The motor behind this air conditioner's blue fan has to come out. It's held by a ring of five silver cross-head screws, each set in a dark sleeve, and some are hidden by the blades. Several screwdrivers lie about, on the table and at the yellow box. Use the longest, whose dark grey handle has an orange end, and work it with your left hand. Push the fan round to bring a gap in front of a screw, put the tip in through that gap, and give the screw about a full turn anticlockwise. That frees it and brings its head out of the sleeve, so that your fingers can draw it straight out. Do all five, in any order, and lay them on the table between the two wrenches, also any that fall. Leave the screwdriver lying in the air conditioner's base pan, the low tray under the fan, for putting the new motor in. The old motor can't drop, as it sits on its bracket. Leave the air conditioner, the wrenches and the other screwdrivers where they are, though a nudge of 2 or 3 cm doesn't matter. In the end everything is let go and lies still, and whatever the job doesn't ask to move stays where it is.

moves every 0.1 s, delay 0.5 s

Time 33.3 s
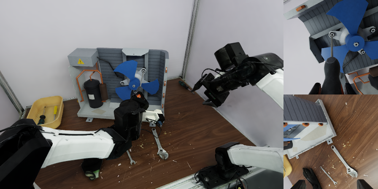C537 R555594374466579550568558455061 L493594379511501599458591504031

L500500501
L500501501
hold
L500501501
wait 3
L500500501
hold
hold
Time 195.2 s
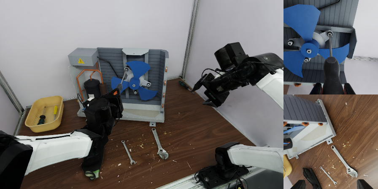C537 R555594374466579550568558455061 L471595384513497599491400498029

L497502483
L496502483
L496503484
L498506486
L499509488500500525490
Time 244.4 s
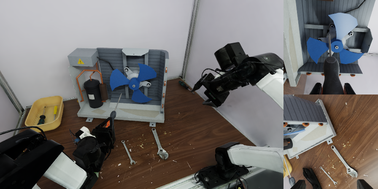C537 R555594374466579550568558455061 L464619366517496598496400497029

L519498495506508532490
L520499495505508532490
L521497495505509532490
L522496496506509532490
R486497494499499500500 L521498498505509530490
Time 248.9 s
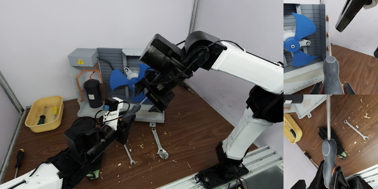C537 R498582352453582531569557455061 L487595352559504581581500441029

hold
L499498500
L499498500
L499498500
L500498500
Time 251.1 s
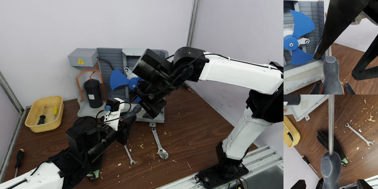C537 R493592355453582533569557455061 L487597352559506580581500441029

R497510503
R498508502
R499507502
R500507501
R500507501
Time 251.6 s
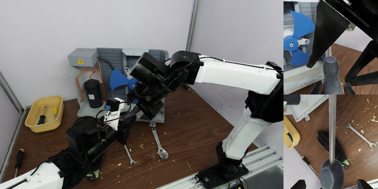C537 R491595356453582533568558455061 L487596352559505580581500441029

R500506501
R500504500
R499502500
hold
hold
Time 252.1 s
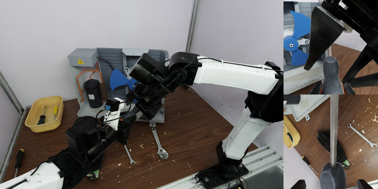C537 R490596357452582532569558456061 L487596352559505580581500441029

hold
hold
R501500500500500500460
R501500500500500500460
R501500500500500500460
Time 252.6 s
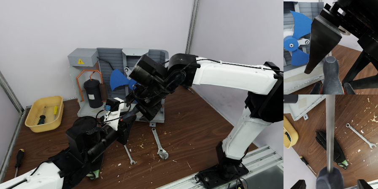C537 R490597357452582531569557456061 L487596352559505580581500441029

R501500500500500500475
R501500500500500500476
R501500500500500500476
hold
hold
hold
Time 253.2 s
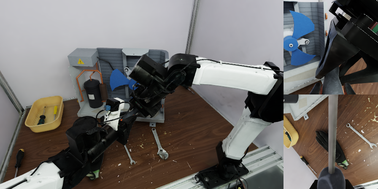C537 R490597357452582531569557456025 L487596352559505580580500441029

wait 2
L500500500500500500527
L500500500500500500527
L500500500500501500523
R498494501 L500512500497500503500
R496492501501501503490 L501522500494501505500
R496491501501501503490 L502523500493501505500
R496492501501500503490 L493522490493500505500
R496492501501500503490 L486520479494501505500
R496492501 L479514470496500503500
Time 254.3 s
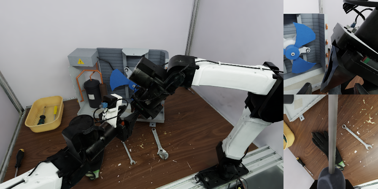C537 R492600357455584531571554456025 L487590352559498581581500441055

R496493501 L477511467497501503500
R512495505 L486518483496498503475
R527498509 L494528499494497505475
R538499510 L500533511492495505486
R546498509 L504532521494493504500
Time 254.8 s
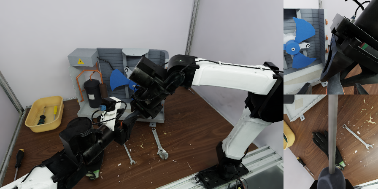C537 R491599357454583531571555456025 L485592348560501580580500440055

R546500506 L506522527498491502500
R545506505499497497490 L507514529501491500500
R545509504498497496490 L507508531503490498500
R545510503498496496490 L507500531506490497500
R543510502497495496490 L507492530508490496500
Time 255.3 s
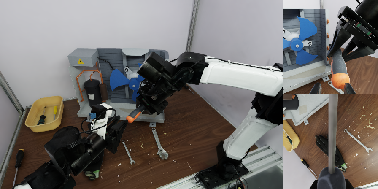C537 R498596361452581533567558455025 L480594344558502581581500442030

R543509502497494496490 L507487531508490495500
R542509501497494496490 L508482532509490494500
R540511500497493496490 L508483530509491495500
R540511498497493496490 L507487527508491496500
R540511498496492497490 L505489524507492496500
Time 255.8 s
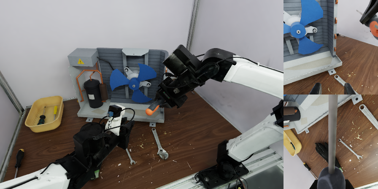C537 R515593366452580536565560453025 L485607356550512586586501449030

R537510497496492497490 L505489521506493496500
R533511496496491498490 L502489514506495497500
R525511493496489499490 L500489507505496498500
R519509492496489500490 L499490503504497498500
R513508491496489500490 L499491502503498499500
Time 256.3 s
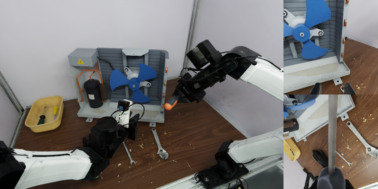C537 R533592372453580537564560452025 L489609367542509590591502458030

R507506490496490501490 L500493502503498499500
R504505491496491502490 L500493502
R503503492497492502490 L500494502
R502502494497493503490 L500497501
R502501494497494503490
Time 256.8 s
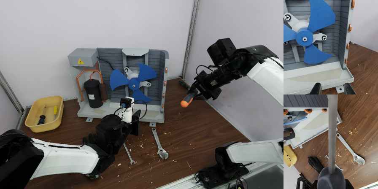C537 R548593375456582538565558451025 L490608371538505592592501462030

R501501495497494503490
R501501495497494503490
R499501494497494503490
R497501493497495504490
R494501493497495504490
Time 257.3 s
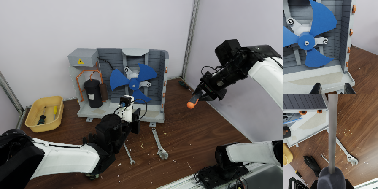C537 R553594375456582535568556453025 L490606372537502593593501463030

R493501493497496504490
R493501493497496504490
R493501493497496504490
R494501494497497503490
R496502496497498502490
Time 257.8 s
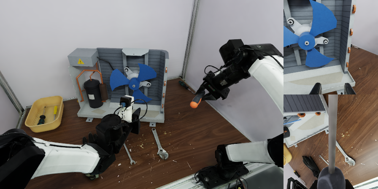C537 R556594376456583535569556454025 L490606372536502593593501464030

R498502498
hold
hold
hold
hold
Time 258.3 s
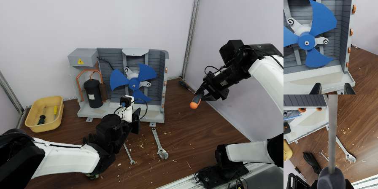C537 R555594375453582532569557455025 L490606372536502593593501464030

L505505514500498500500
L510509528500495500500
L513510539500493500500
L507502530502493499500
L504497530503492497500
L505496533504491497500
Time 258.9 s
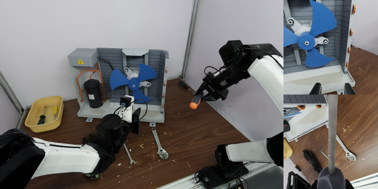C537 R554594374452582530569557455025 L490606372536502593593501464030

L508501541503490498500
L504503531502491499500
L502504531502491499500
L502504534502490499500
L506505541502490499500
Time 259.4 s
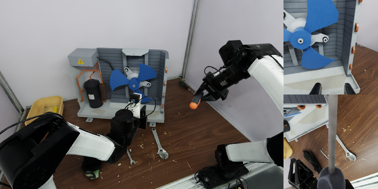C537 R554594374452582530569557455025 L497612384531505595595502469030

L504508543501490499500
L502510544501490500500
L498510535500491501500
L497511533498493502500
L496510531497495502500
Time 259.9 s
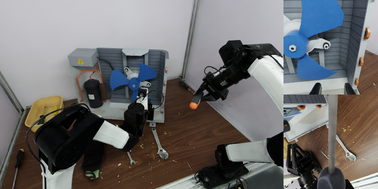C537 R554594374452582530569557455025 L503614397523502597597501477030

L495508526497497502500
L494509524497497502500
L495512522496498503500
L498512520497499502500
L497512518496499502500
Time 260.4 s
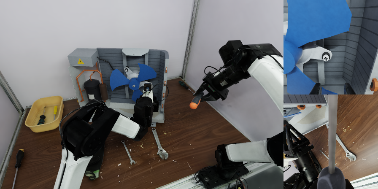C537 R554594374452582530569557455025 L506615411515499599599500485030

L497512516496500503500
L498510515497500502500
L498510512497501502500
L498511512497501502500
L498512512497501502500
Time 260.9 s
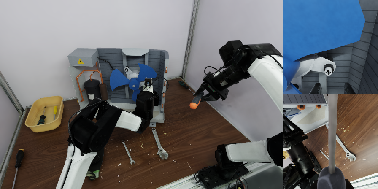C537 R554594374452582530569557455025 L506614420511498599599499489030

L498510513497500502500
L498510511497500502500
L498510508497500502500
L497510506497500502500
L496511505497500502500
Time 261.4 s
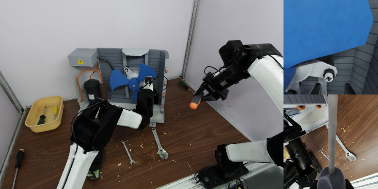C537 R554594374452582530569557455025 L507615424511498599599500489030

L496511505497500502500
L496510505
L497509504
L499505502
hold
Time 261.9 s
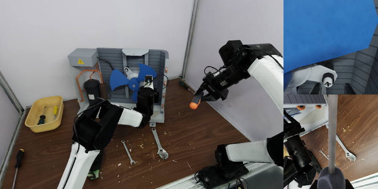C537 R554594374452582530569557455025 L507615426511499599599500489030

hold
L501498500
hold
hold
hold
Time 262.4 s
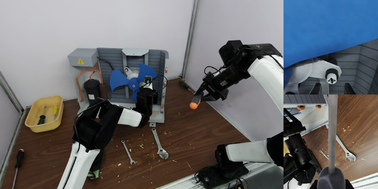C537 R554594374452582530569557455025 L506618428511502599599502489030

hold
L500500501
L500499502
L500500503
L500501503
L499503504
L498503504
L498503504
L497503505
L497503505
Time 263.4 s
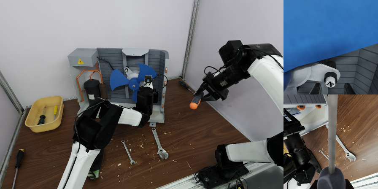C537 R554594374452582530569557455025 L506616428511501599599501489030

L498504504
L497504503
L498504503
L498503503
L498503503
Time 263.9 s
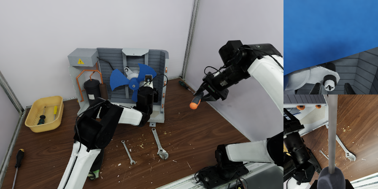C537 R554594374452582530569557455025 L507616429511501599599501489030

L497503502
L497504502
L497503502
L497503502
L498503501
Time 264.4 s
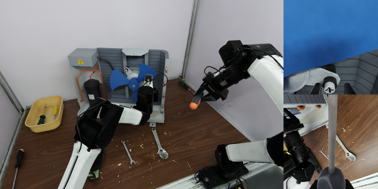C537 R554594374452582530569557455025 L507616430511501599599501489030

L499502501
hold
hold
hold
hold
hold
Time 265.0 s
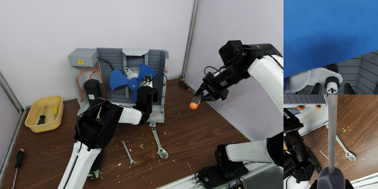C537 R554594374452582530569557455024 L506617431511501599599501489030

L500499500501500500478
L500500500500500500478
L500499500500500500489
hold
hold
hold
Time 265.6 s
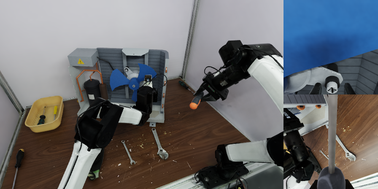C537 R554594374452582530569557455024 L506617431511502599599502489024

L500499500501500500505
hold
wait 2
L499500494
L499499488
L498500482
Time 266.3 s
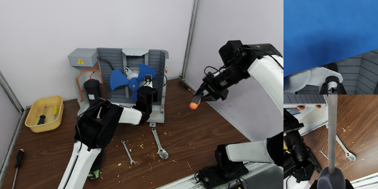C537 R554594374452582530569557455024 L506617431511502599599502489012

L497500477
L494500465
L493499456497498501500
L493498457498498501500
L495489456500499499500
L494478456503499497500
L492472457505499496500
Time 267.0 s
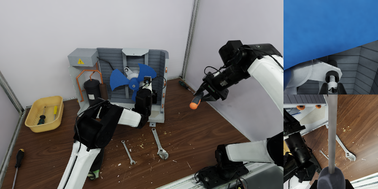C537 R554594374452582530569557455024 L506618429513499599599501487012

L492477458502502496500
L492487458498505497500
L492494461496507498500
L495502462492510499500
L498511462489513501500
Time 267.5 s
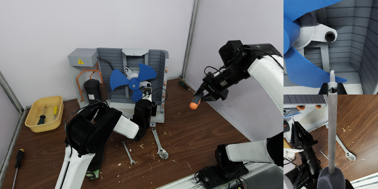C537 R554594374452582530569557455024 L504626412514508599599506486012

L500510468489512501500
L499515467488513502500
L498518465486514502500
L498516468488512502500
L497518467487513502500
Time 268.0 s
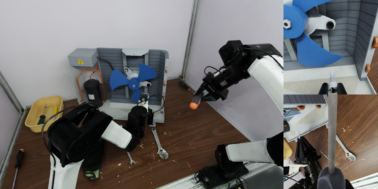C537 R554594374452582530569557455024 L500627398520515597598507479012

L495520466486513503500
L494517469487511502500
L494519467487512503500
L496520466487513503500
L495519468488512503500
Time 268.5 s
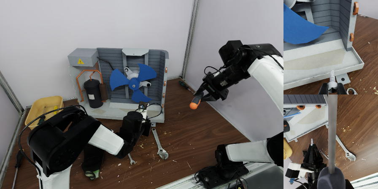C537 R554594374452582530569557455024 L501634387533530589593507463012

L495520473490510503500
L496518478493507502500
L496517481495506501500
L496516484496505501500
L496513487497503501500
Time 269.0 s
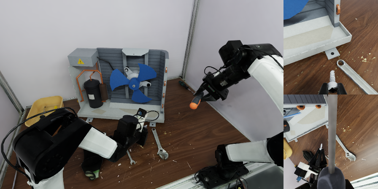C537 R554594374452582530569557455024 L499644376545547576585504448012

L497512491498502501500
L497511493
L498511494
L497510495
L497509495
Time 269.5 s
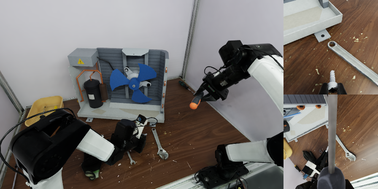C537 R554594374452582530569557455024 L499651371550554568580501440012

L497507495
L497503496
L497501496
L497499496
L497500496
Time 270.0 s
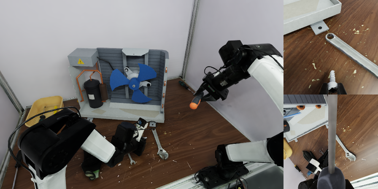C537 R554594374452582530569557455024 L499655370550557566580501439012

L497501495
L497501495
L497500496
L499498498
L500497500
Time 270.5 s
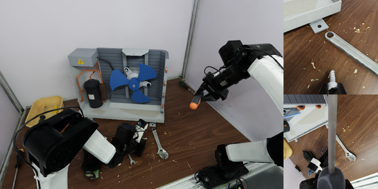C537 R554594374452582530569557455024 L499656370550556566579501439012

L500496500
L500496500
L500497500
L500497501
L500497501
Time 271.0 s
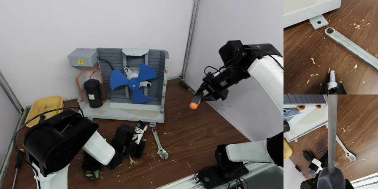C537 R554594374452582530569557455024 L498658368550556566579501439012

L500496501
L500497501
L500498501
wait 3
L500500500500500500514
L500501500500500500511
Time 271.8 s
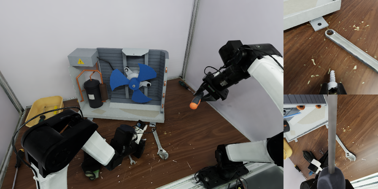C537 R554594374452582530569557455024 L498657368550556566579501439012

L500500500500500500506
hold
hold
hold
L499483501
L499466502500499500500
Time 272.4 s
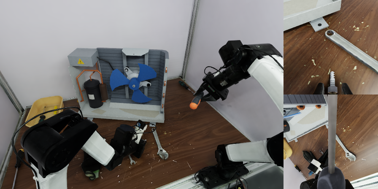C537 R554594374452582530569557455024 L498657369550555566579501439023

L491457517505495498506
L485458533509490496506
L478476541510487496500
L477487541510486497500
L482489538511488497500
L484487541512488496500
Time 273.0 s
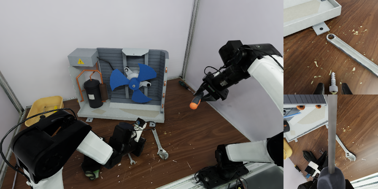C537 R554594374452582530569557455024 L497650369551553568580501440024

L483482544514487495500
L484481543514487495500
L483481542515487495500
L482481542515487494500
L482483540514487494500
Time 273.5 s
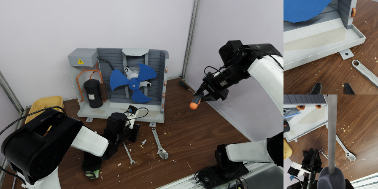C537 R554594374452582530569557455024 L489641382543542580588503452028

L480482541514487494500
L480481541515486494500
L482484538513487494500
L483486539512488495500
L483489540511489495500
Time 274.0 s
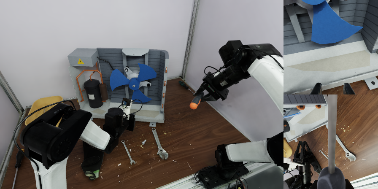C537 R554594374452582530569557455024 L482635397532526591594505466028

L488493530508491496500
L492499528505494497500
L497503527502496498500
L499503532501497498500
L499506533
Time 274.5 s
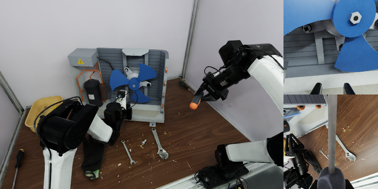C537 R554594374452582530569557455024 L476629411520510597598504479028

L493504523497498500500
L487502515495499500500
L484498508494500501500
L485487506495500500500
L492471504
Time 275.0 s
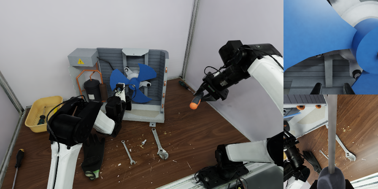C537 R554594374452582530569557455024 L473622424513498599599502487028

L497460503
L502457503
L503458503
L505457503
L507456502
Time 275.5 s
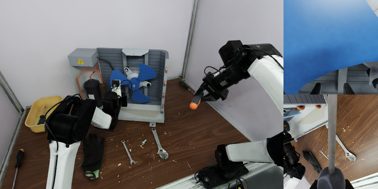C537 R554594374452582530569557455024 L466622429509502600600502490028

L508460502503501499500
L508464501503501499500
L505478501503500498500
L505487501504500498500
L505494501504500498500
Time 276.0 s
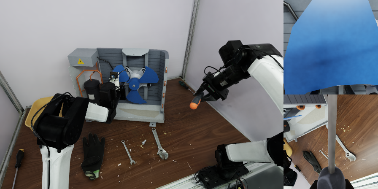C537 R554594374452582530569557455024 L466611429510504599599502489028

L505500501504500498500
L506507502504501498500
L506515502504501498500
L506516502
L505522501
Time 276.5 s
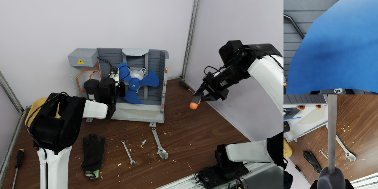C537 R554594374452582530569557455024 L466608429511505599599502489028

L504524501
L505527501
L505526502497500500500
L505525503497500500500
L505524503497500500500
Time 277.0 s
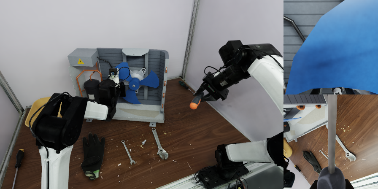C537 R554594374452582530569557455024 L466607429511500599599501489028

L505525504497500500500
L506524506497500500500
L506522507497501500500
L506517507
L506511506
